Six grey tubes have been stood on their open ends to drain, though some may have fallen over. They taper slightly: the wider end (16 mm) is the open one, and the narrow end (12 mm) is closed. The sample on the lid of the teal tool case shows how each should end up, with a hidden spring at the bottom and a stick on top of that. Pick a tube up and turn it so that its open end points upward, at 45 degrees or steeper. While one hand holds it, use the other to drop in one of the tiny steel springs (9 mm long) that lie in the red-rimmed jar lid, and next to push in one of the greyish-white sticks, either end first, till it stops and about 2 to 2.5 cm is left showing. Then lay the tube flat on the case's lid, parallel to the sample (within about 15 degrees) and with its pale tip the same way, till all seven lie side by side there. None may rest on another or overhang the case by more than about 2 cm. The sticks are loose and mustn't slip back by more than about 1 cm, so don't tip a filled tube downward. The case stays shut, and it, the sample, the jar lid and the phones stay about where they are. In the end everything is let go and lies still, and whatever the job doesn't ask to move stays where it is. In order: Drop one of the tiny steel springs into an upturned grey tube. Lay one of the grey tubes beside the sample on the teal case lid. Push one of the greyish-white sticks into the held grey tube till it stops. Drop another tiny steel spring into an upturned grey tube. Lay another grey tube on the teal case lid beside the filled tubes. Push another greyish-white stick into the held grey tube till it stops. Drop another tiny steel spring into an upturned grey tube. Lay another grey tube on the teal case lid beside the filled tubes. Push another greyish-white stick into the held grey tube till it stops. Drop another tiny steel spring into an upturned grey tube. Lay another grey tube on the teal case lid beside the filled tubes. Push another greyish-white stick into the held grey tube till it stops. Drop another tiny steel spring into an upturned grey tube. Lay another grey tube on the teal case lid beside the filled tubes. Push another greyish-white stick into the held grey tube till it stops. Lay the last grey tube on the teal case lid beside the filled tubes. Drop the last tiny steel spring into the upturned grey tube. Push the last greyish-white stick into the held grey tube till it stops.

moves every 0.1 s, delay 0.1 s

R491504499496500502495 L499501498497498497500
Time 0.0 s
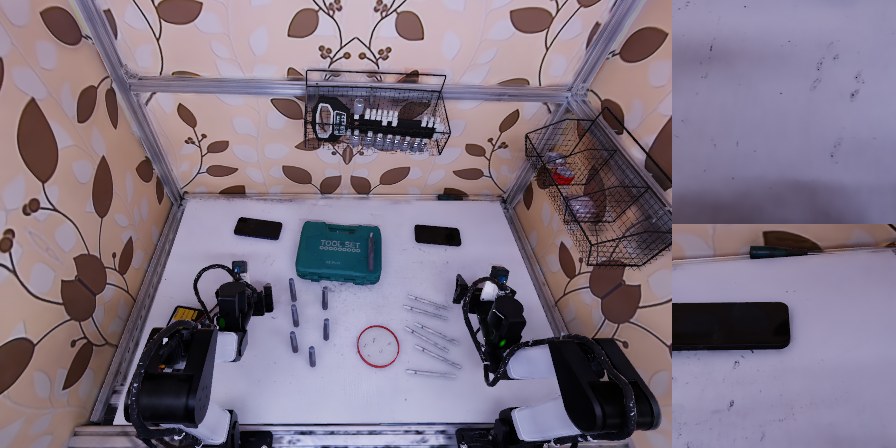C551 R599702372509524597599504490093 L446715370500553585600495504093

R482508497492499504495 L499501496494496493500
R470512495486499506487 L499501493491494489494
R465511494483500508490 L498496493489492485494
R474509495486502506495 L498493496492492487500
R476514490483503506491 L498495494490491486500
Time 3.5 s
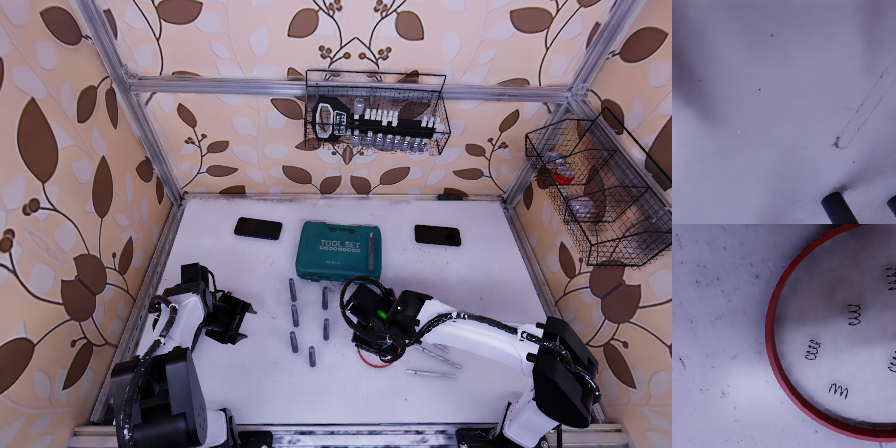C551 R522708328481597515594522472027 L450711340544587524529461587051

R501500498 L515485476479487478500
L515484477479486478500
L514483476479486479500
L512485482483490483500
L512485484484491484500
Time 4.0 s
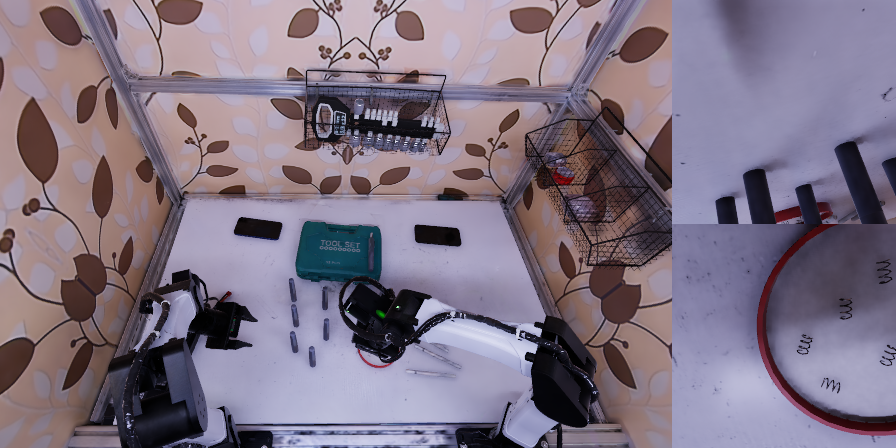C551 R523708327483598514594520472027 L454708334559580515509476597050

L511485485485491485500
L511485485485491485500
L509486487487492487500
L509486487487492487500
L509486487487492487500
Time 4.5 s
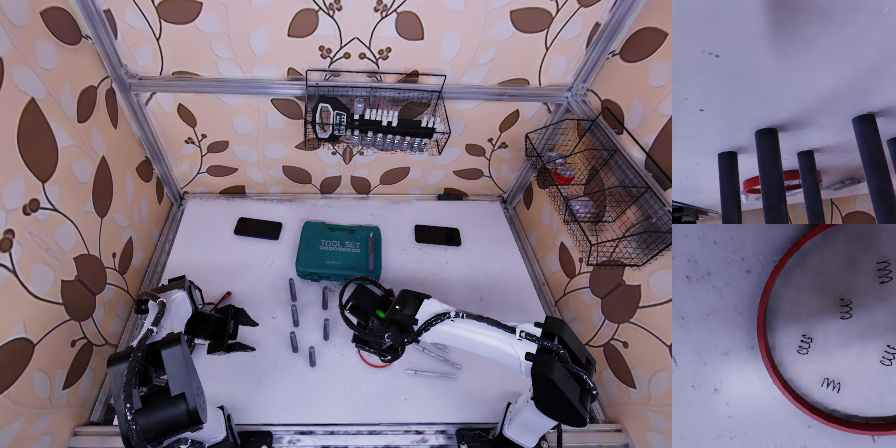C551 R523708327483598514594520472027 L456706330566574511499485599050

L510486486486492487500
L509487488487493488500
L508489489489494490500
L507490491491496492500
L506491492492496493500
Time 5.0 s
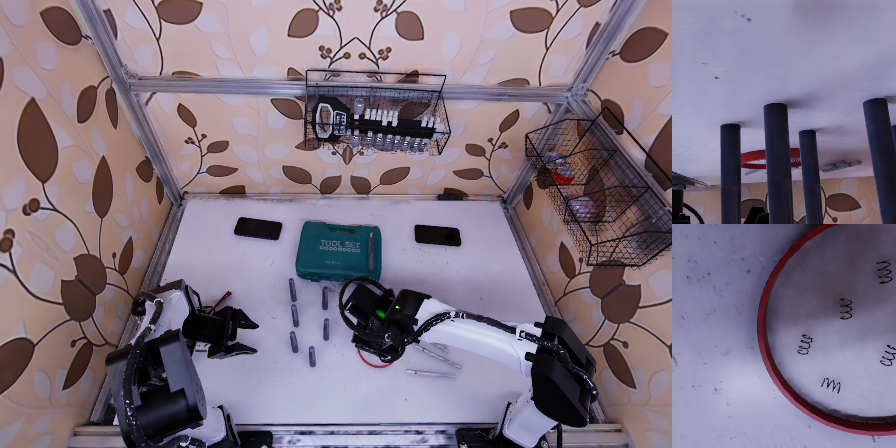C551 R523708327483598514594520472027 L457704329571569510493493599050

L506492492492497494500
L506492492493497494500
L505493493494498495500
L503494494495498496500
L502496496497499498500
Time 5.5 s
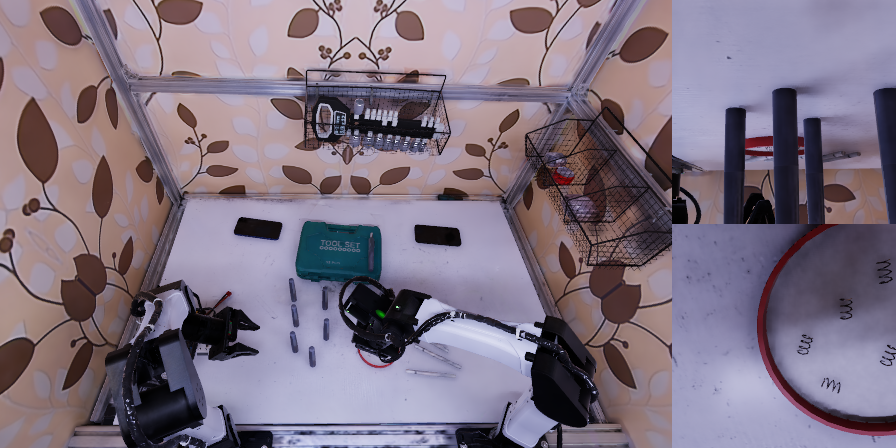C551 R523708327483598514594520472027 L458703327574566509490498599050

L501497498
hold
hold
hold
hold
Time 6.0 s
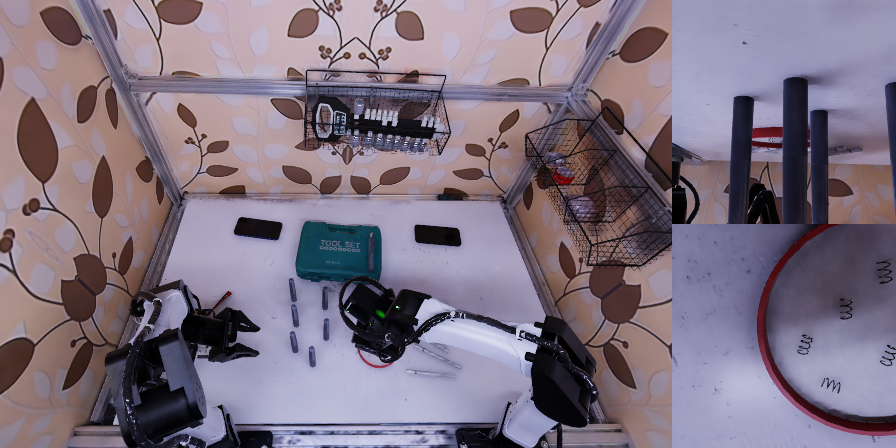C551 R523708327483598514594520472027 L459702326575565508489501599050

hold
R504508508498497497500 L503502502
R508516515497494495500 L507503502
R512525523495491492500 L511505503
R517530528494489490500 L514506504
R514526526494488491500 L514507503
R511522514494489493500 L515508504
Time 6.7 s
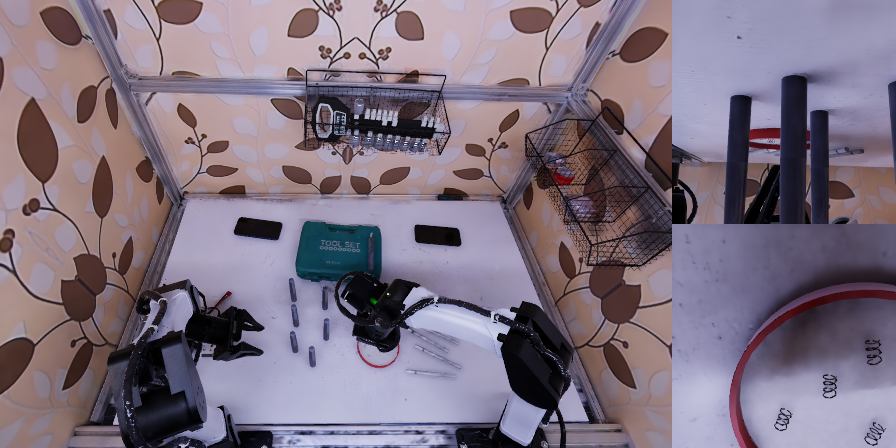C551 R526716335491599508597511477027 L461703327575566507490501599050

R509520503494492494500 L517509505
R507512498496495496500 L519510505
R505507497497497497500 L519510506
R503502499 L519509508
R503500499 L519509509502498500500
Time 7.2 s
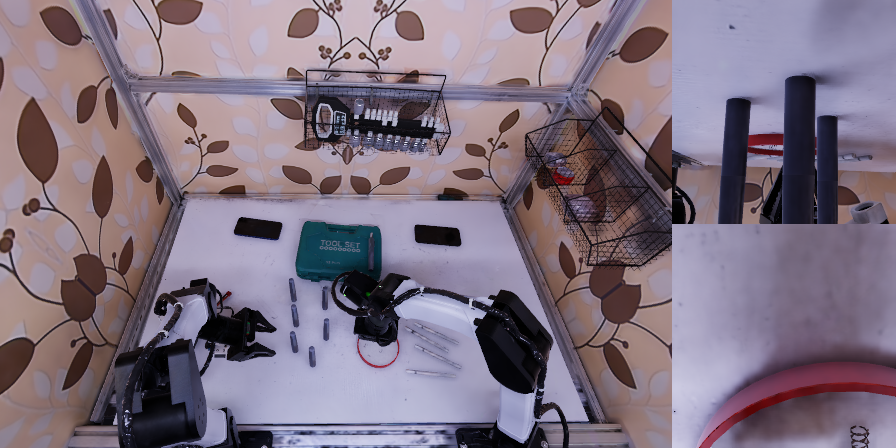C551 R528722337497600503599504484027 L468705328575566506490502600050

R503501499 L518508508503498500500
R504501499 L517508508503498500500
R503501499 L516506507503498500500
R502501499 L515505507503498500500
L510503506503498499500
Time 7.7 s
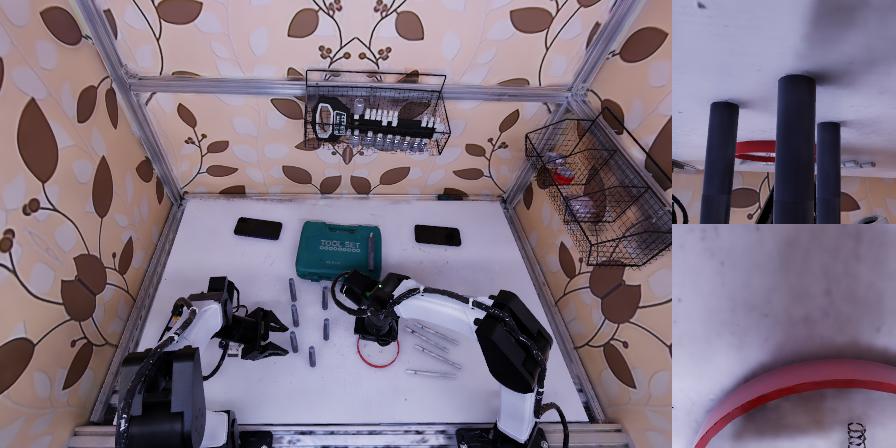C551 R528722337497600502599503485027 L475708329575566506490503599050

L508503505503498500500
L508503505503499500500
L510503503503500500500
L510504503503500500500
L509504503504500500500
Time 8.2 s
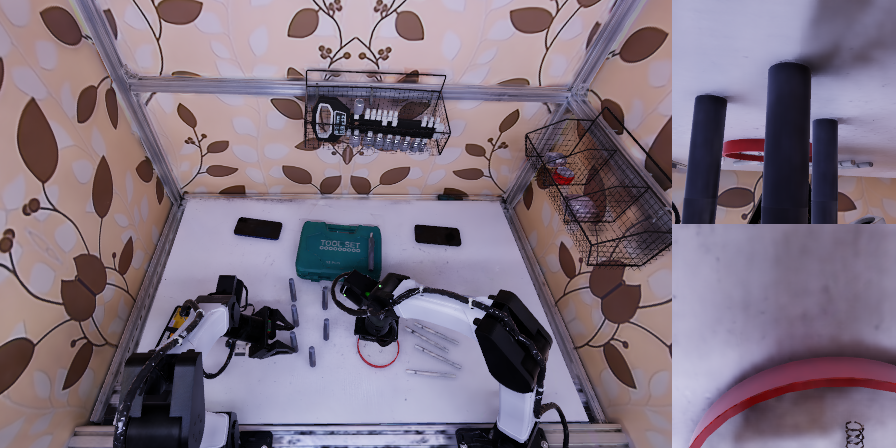C551 R528722337498600502599503485027 L479708330575566506489503599050

L509504503504500500500
L507503503504500500500
L504503503504499500500
L502503503504499500500
L501502502504500501500
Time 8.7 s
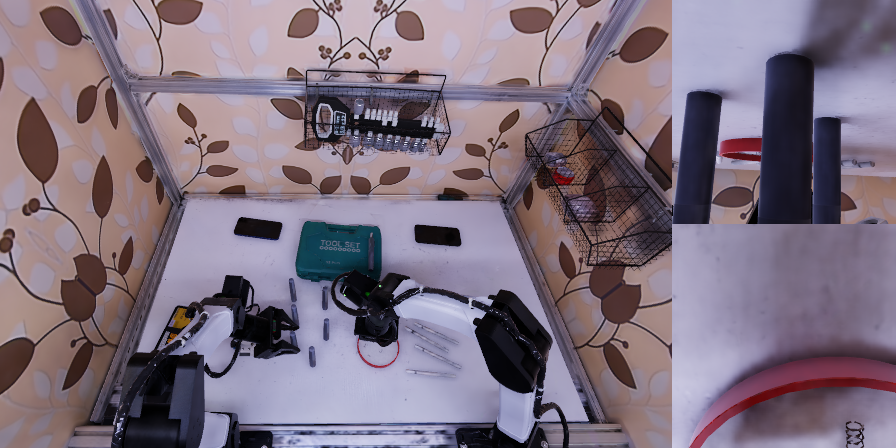C551 R528722337498600502599503485027 L481709330575566507488503599050

L501502502504500501500
L501502501503501501500
L500502501503501501500
L500502501
L499503501
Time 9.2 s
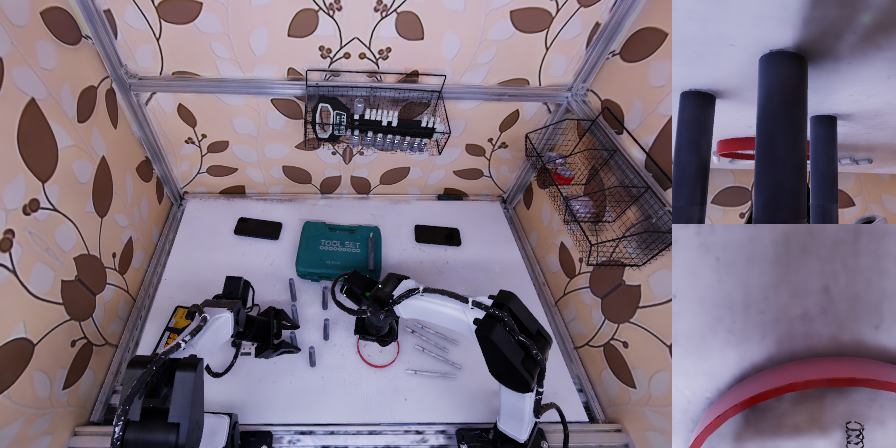C551 R528722337498600502599503485027 L482709331575565508488501599050

L499502500
hold
R501503500
R501505499499500499500
R502508499
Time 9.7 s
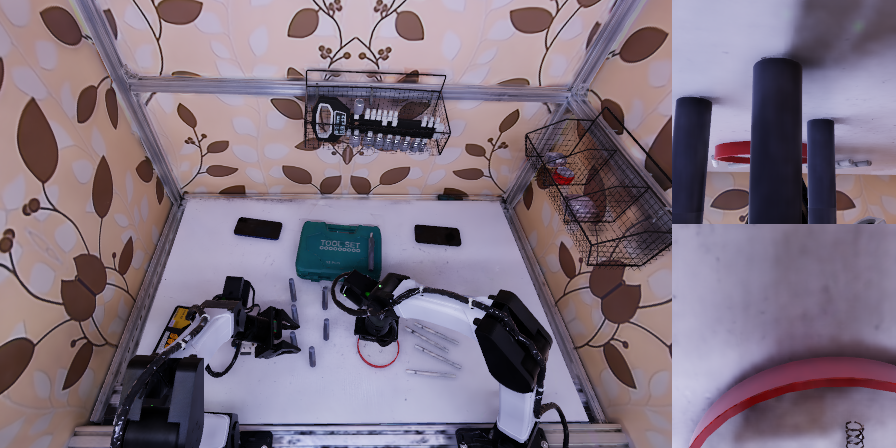C551 R528722337498600502599503485027 L481709331575566509488500599050

R502510498498500498500
R502510498
R502507499
R501504499
R501503499
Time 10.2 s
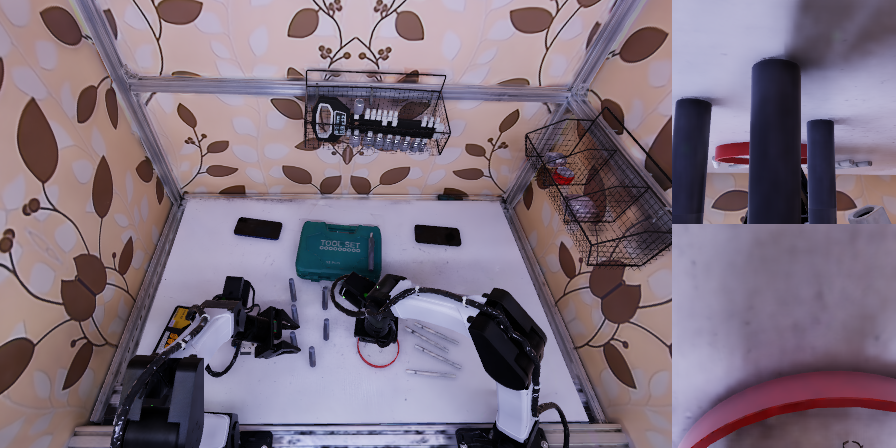C551 R529725336500600500599500485027 L481709331575566509489499599050

R501503499
R501503499
R501503499
R501503499
R501503499
R502503498
R501501499 L500500500500500500460
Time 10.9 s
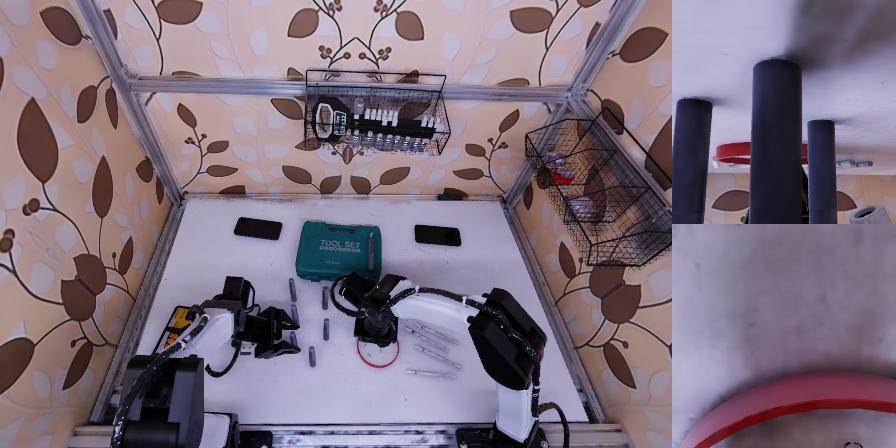C551 R529725336499600500599501485027 L481709331575566509489500599050

R500500499 L500500500500500500460
R500500500499500499474 L500500500500500500469
R500500500499500499474 L500500500500500500487
R500500500499500499490 L500500500500500500488
L500500500500500500488
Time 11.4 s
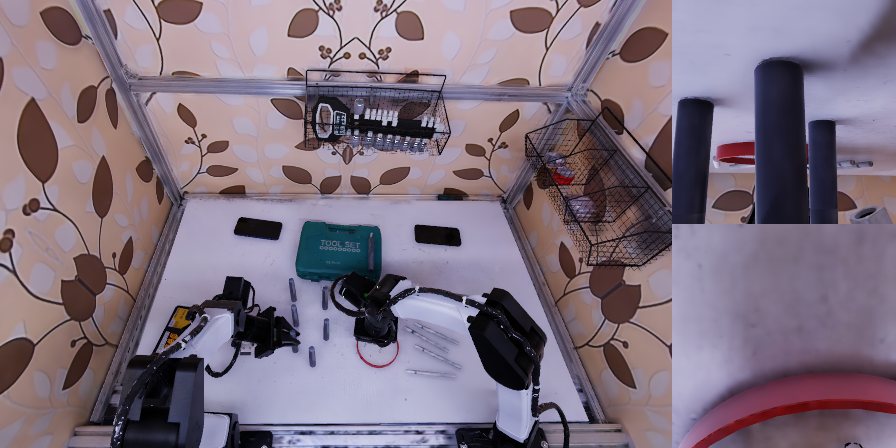C551 R529725336499600500599501485004 L481709331575566509489500599013

hold
hold
hold
hold
hold
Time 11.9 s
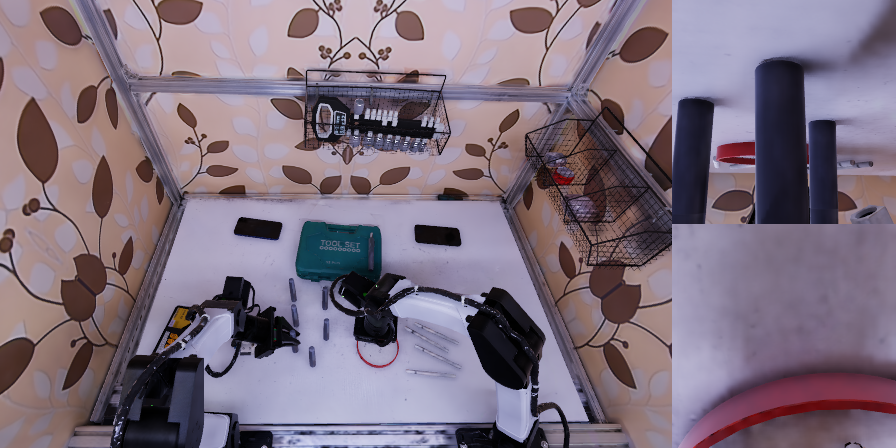C551 R529725336500600499599500485004 L481709331575566509489500599013

hold
R500494500 L500491500
R500489500 L500483500
R500480501502499502497 L504475502506502501490
R500473502503498503497 L507470506514504501490
R501467504506496506497 L510471507520507502490
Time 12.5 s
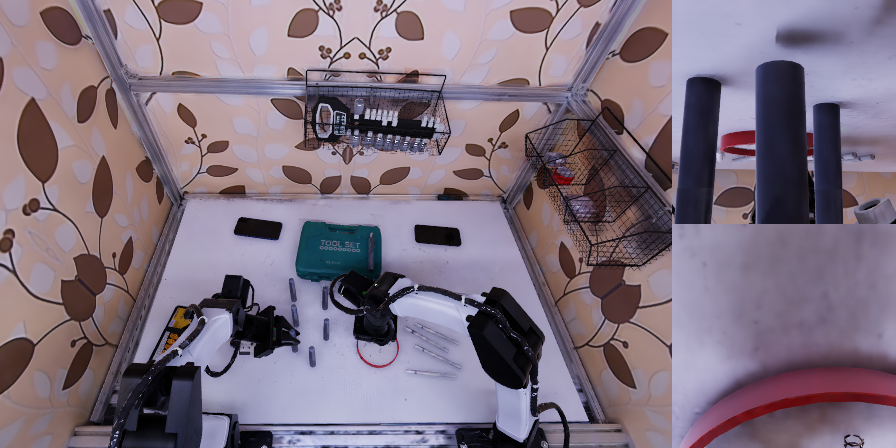C551 R529724336501600499599499485004 L482706330574566509490498599013

R501460506510494510497 L511474508523507503490
R499456508512492513497 L512475510525508504490
R500459507513491514497 L512476512527508504490
R498465507513491513497 L512478513528508504490
R497468507513491513497 L512479514529507504490
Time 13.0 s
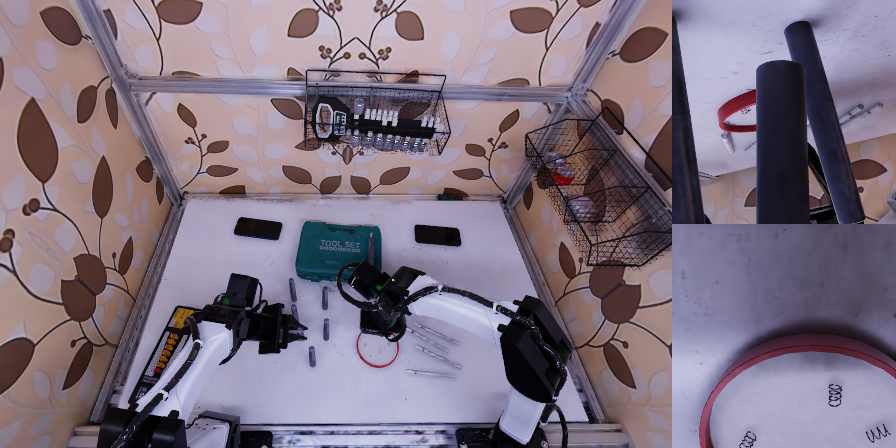C551 R530712338490599507599510492004 L487697330573566518501473596013

R495467508514491514497 L511481514530507504490
R494466509514490515497 L511483514530507504490
R493465510515490515497 L509484518531506505490
R492464510515490515497 L509484522531506505490
R491465509515490515497 L508483525532506505490
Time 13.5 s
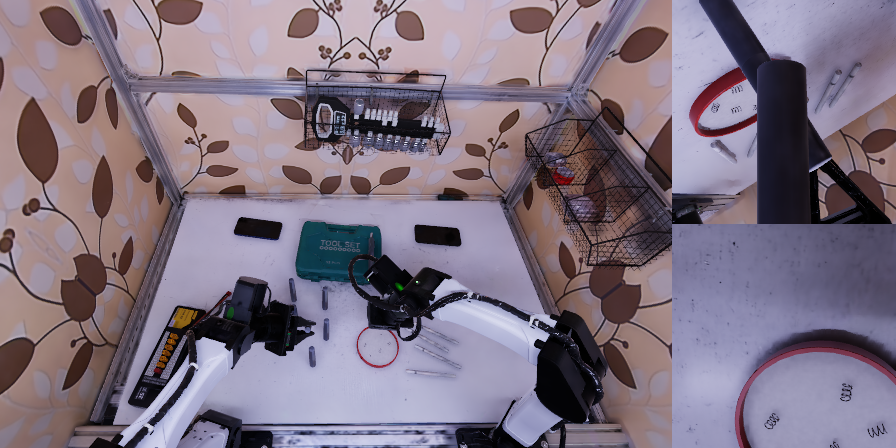C551 R529704340476596517597524504004 L491692331572563530514445583013

R491464508515490515497 L507482527533505505490
R491464508516491515497 L507481527534505505490
R491463508516491515497 L506479527535505505490
R491462508516491515497 L506477527536505504490
R490461508517490516497 L506476528536505504490
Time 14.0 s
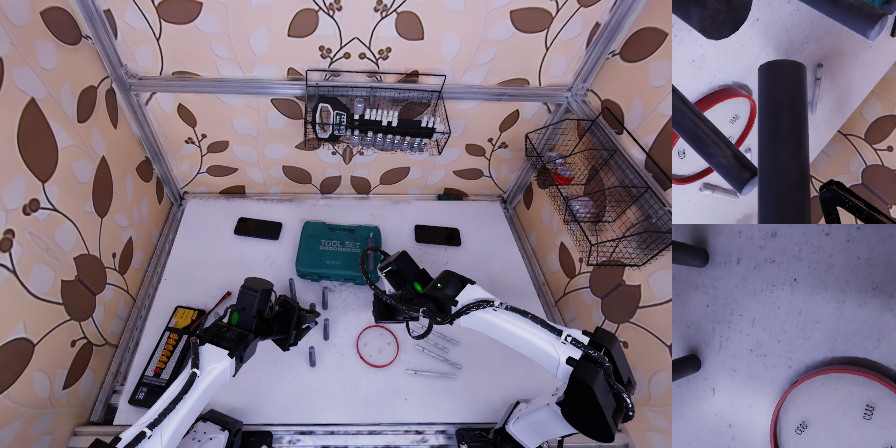C551 R528695343462589526592535517004 L493690337570557542525425561013

R490461507517490516497 L507475527536505505490
R490461506517490516497 L507473527537505505490
R490460507518490516497 L507473526537505505490
R490460506518490516497 L506473525537505505490
R490459505518490516497 L507472525537505505490
